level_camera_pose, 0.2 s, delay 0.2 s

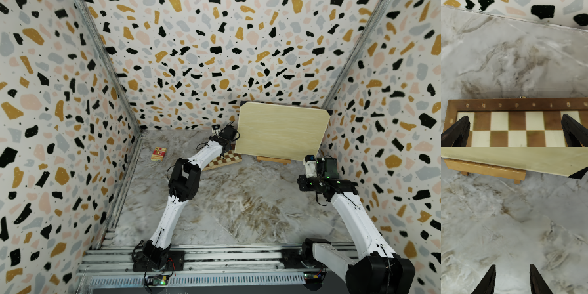R 387 730 406, -1 83 56, 100 0 2, 36. L -9 803 667, -21 73 64, 96 2 29, 95. Camera 888, 2 77 63, 100 -2 0
R597682352499583556600500502036 L498701417479573564596502529095

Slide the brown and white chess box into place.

R597682352499583556600500502037 L497710431479569569596501529095
